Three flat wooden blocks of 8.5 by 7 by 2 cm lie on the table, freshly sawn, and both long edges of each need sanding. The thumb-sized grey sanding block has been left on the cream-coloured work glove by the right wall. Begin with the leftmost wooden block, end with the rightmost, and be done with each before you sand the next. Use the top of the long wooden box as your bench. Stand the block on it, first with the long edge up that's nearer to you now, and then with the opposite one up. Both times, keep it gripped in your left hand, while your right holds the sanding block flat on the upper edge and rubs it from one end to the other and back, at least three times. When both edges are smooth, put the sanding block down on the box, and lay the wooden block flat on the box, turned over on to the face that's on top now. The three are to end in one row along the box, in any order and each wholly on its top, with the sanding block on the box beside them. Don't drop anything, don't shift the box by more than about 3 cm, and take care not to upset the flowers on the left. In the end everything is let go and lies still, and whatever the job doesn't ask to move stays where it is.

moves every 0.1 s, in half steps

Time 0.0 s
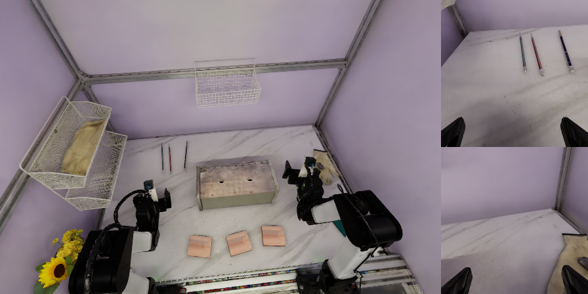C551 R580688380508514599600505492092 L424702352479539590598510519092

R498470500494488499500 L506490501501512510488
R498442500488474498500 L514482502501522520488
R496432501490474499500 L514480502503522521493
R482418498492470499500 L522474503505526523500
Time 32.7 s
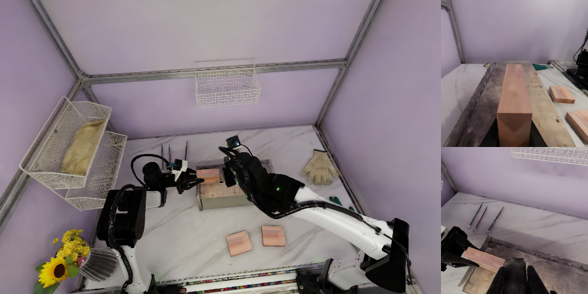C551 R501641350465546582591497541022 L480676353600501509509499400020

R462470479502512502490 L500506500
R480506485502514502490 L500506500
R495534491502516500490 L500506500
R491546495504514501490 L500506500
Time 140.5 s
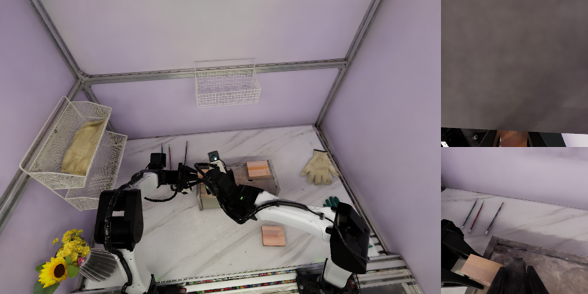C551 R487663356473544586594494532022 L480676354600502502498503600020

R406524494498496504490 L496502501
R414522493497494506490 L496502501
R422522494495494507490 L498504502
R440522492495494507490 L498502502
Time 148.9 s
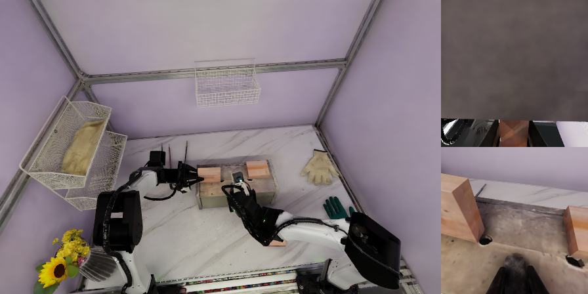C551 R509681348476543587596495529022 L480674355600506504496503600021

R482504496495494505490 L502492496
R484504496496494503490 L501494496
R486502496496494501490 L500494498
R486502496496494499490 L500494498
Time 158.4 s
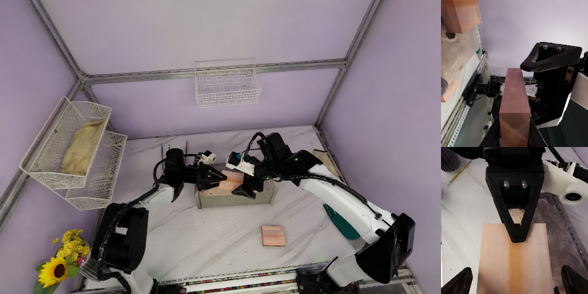C551 R509658339430570513517498599091 L502660341599503485503400503021

R501512496
R500506498
R500506498
R500504498
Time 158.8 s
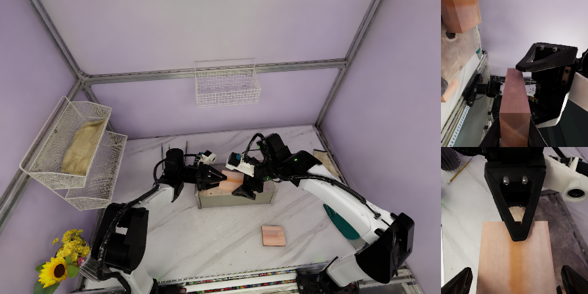C551 R509659339430571513518499598091 L502660341599503485503400503021

hold
hold
R500500500500500500460
R500498500500500500460
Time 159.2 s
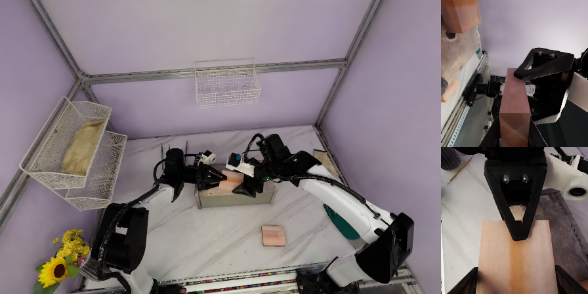C551 R509659339430571513518500598073 L502660341599503485503400503020

R500500500500500500460
R500498500500500500460
R500500500500500500460
R500500500500500500460
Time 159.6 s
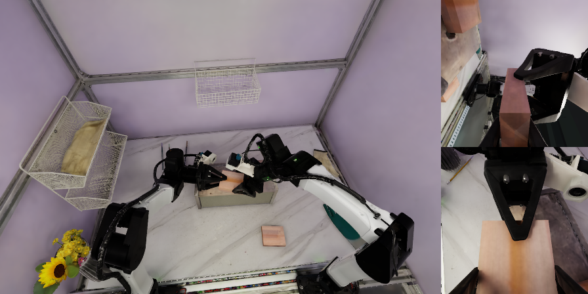C551 R509659339430571513518500598072 L502660341599503485503400503020

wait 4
L500500500500500500540
L500500500500500500540
L500500500500500500534
hold
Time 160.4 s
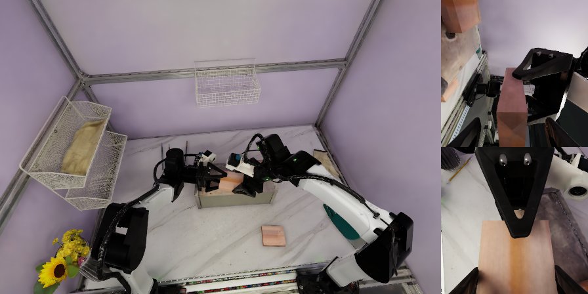C551 R509660339431571513518500598072 L502660341599503485503400503061

hold
R500496500
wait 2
L491500505500496500500
L482500512500494500500
R501500508502496500490 L465498522500488500500
R502502518502494500490 L452498530498482500500
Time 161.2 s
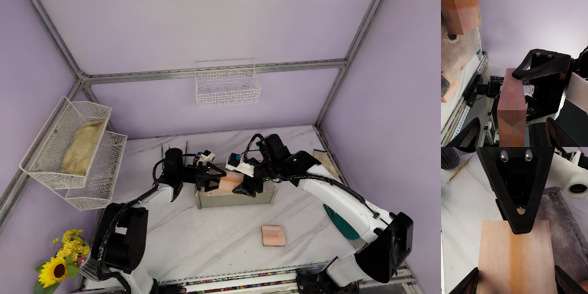C551 R509660339431571512517500598072 L500660342599503487503400503061

R501508536500488500490 L430496542498474498500
R504508551500482500490 L422496545498472498500
R503498541502484502490 L442500529498478498500
R503498537503480504490 L442502531498478498500
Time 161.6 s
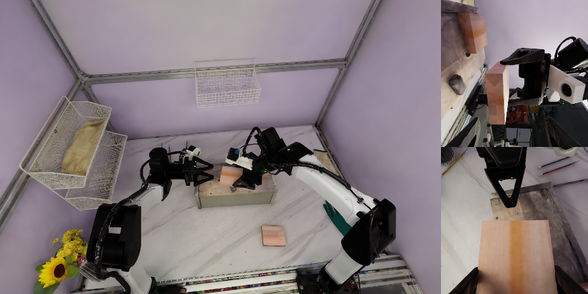C551 R509664347432573509514500599072 L489658349600501500501400502061

R503498537501474504490 L437504534496476498500
R500500544501472504490 L433506538496474498500
R507510559502470502490 L448510530494478499500
R511520558500468502490 L474512517494486499500
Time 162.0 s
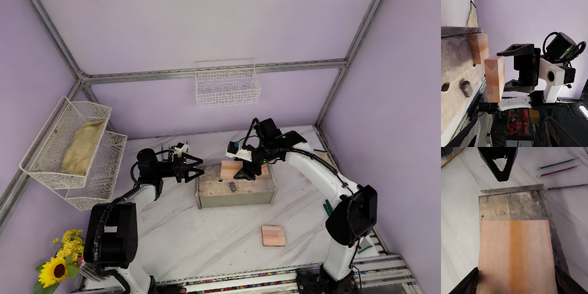C551 R509666357432573504504499600072 L480657354600501509500400501061

R507512539498472504490 L491512507494492499500
R511528524498476504490 L498512504494494499500
R511536505496478503490 L498512504494494499500
R508528503496482503490 L498514504494494499500
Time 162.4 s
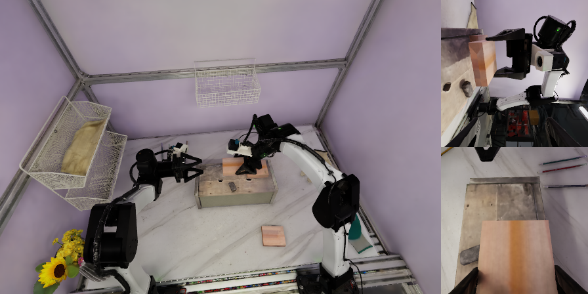C551 R511671363433574497495499600072 L480657354600500510500400501061

R508530503497486506490 L498512504494494499500
R506526499497490506490 L498508504496496499500
R505524493497492508490 L498504504
R505526493497494508490
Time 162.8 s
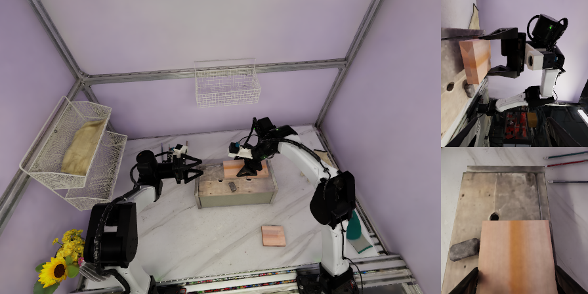C551 R512677364433574494491500600072 L480659354599500512500400503061

R502516496499496508490
R502506498501496508490
R502502500501496508490
R502504498501496508490
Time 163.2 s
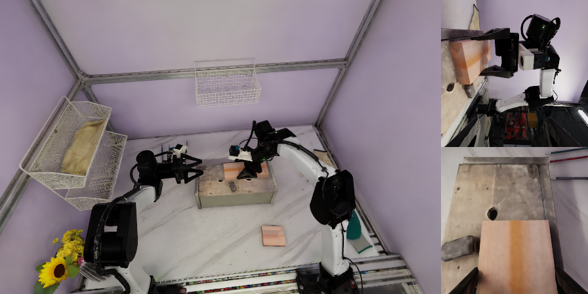C551 R512680364433574494491500600072 L480659354599500512500400503061

R504506497499498508490
R505512495499498506490
R505510493
R505510493
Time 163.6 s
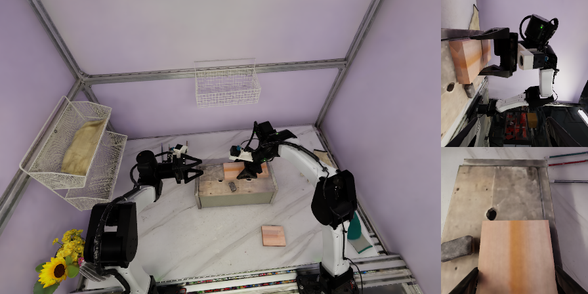C551 R512681364431572494491499600072 L480659354599500512500400503061

R505510495
R505510493
R505510495
R505510495
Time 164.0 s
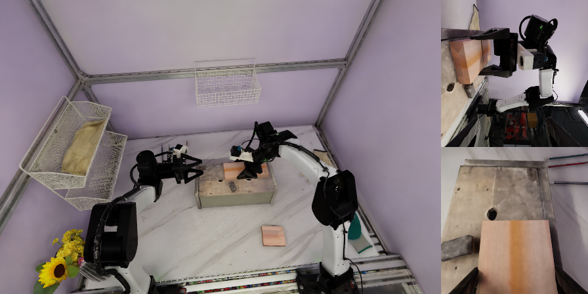C551 R512680364430571494490498599072 L480659354599500512500400503061

R505510495
R505510495
R505510495
R505510495495500495490
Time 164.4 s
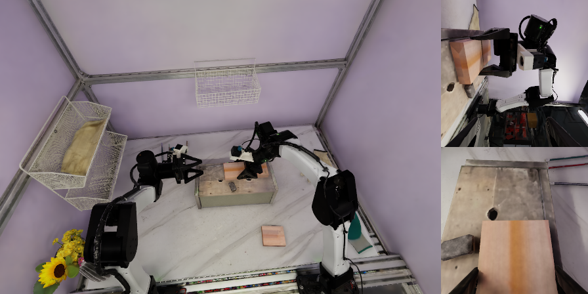C551 R512680364429571494489498599072 L480659354599500512500400503061

R505510495495500495490
R502508496
R502508498
R502508498
R502508498
R502508498
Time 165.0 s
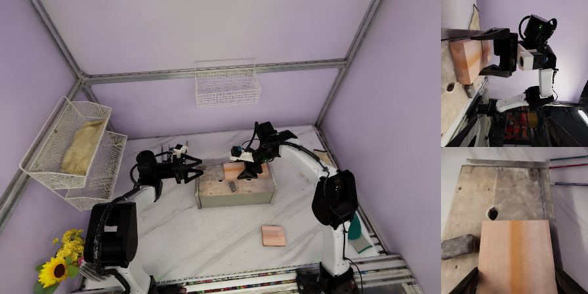C551 R512681364430571494489498599072 L480659354599500512500400503061

R502506498
R504506499
R504506499
R504506499
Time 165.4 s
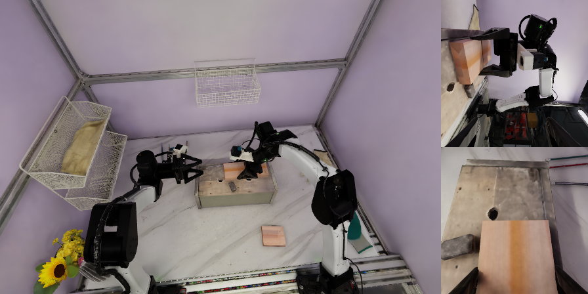C551 R512680364430571494489498599072 L480659354599500512500400503061

R502506498
R502506498
R502506498498502498521 L500500500500500500519
R502506498498502500521 L500500500500500500519
R502504498498502500519 L500500500500500500510
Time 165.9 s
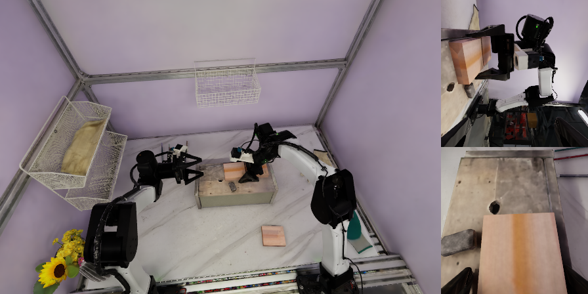C551 R513683363432573492490502599091 L480659354599500512500400503080

R493488505505500507500
R493490507505500505500
R493490507505500505500
R495478507505500505500 L500500500544500506500
R495468505505500505500 L500500500589500511500
R495446505505500505500 L500500500625500514500
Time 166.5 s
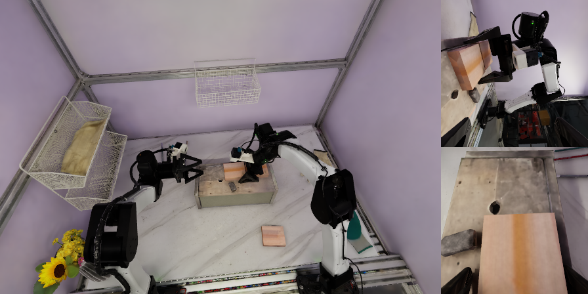C551 R514683363432573491490503599091 L480659354599501512503402481080

R495422507505500505500 L500498500645500516500
R493394507507500505500 L500498500651500517500
R493378505509500507500 L500496500651500517500
R496396498507498507500 L500494500621500513500
